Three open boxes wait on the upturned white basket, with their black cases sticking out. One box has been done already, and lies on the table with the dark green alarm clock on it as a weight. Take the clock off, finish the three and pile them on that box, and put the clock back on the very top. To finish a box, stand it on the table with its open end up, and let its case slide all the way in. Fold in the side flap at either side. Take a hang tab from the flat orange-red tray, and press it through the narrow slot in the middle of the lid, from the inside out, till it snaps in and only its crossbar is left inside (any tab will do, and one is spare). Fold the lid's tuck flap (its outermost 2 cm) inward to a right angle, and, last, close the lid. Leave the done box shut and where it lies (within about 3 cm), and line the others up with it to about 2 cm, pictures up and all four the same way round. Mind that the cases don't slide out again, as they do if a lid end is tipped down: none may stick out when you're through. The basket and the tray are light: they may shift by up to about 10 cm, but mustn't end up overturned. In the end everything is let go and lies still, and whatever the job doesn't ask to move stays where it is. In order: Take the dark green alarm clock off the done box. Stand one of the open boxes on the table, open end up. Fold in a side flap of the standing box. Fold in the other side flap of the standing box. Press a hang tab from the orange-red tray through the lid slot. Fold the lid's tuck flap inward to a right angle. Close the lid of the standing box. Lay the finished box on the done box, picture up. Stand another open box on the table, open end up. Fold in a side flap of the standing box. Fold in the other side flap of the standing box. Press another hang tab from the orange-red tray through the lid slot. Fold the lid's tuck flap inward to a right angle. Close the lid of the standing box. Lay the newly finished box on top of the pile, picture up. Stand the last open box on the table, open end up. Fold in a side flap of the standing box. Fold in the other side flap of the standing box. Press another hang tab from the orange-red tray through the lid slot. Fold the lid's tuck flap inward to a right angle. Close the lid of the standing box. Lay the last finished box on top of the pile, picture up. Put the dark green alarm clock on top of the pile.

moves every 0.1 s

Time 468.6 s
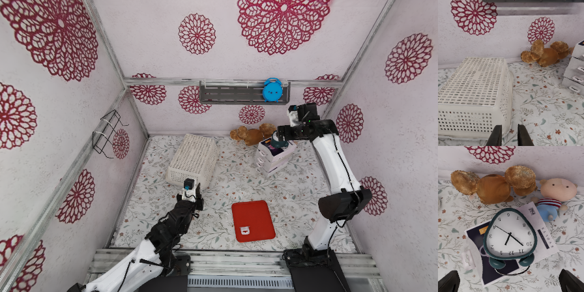C550 R582653405492576564599501511091 L478670348520521596598499479015

R500498486
R500501488
R500500487
R500496487
R500494488
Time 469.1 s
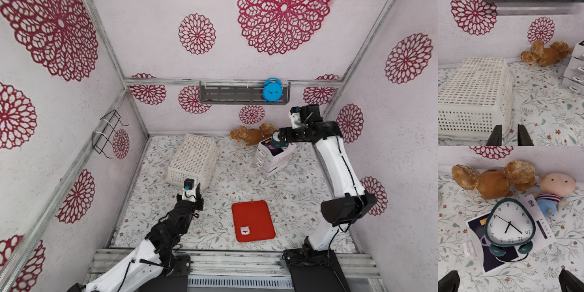C550 R583652401492577563599501511091 L478670348520521596598499479015

R499495488
R499497489
R499498491
R500500493
R499501495
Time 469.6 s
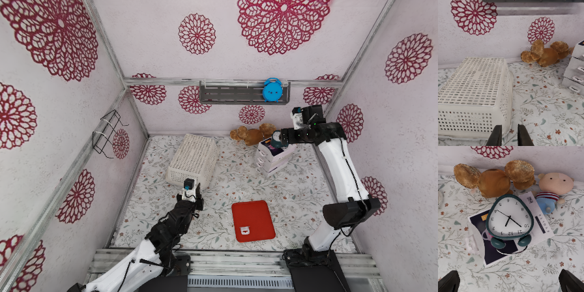C550 R583650398492577563599501511091 L478670348520521596598499479015

R499501497
R499501498
hold
R499501499
R498500499
hold
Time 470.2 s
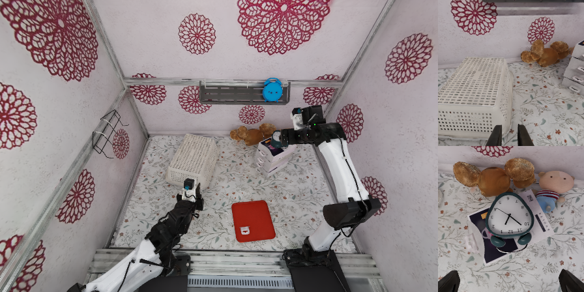C550 R583651397492577563599501511091 L478670348520521596598499479015

hold
hold
hold
hold
hold
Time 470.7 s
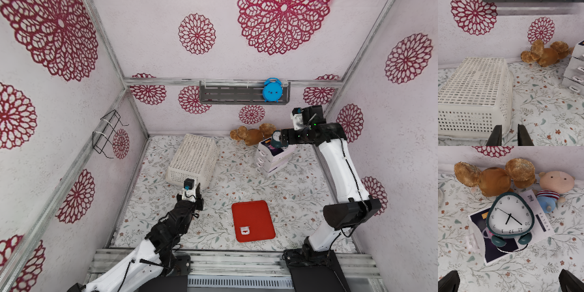C550 R583651397492577563599501511091 L478670348520521596598499479015

hold
hold
hold
hold
hold
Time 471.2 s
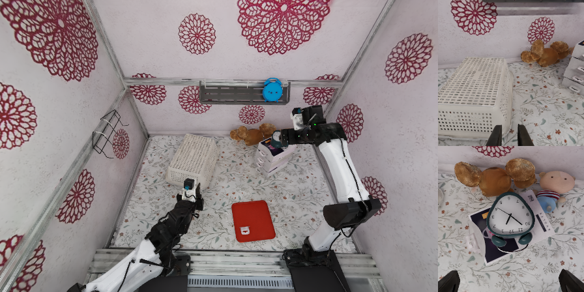C550 R583651397492577563599501512091 L478670348520521596598499479015

done
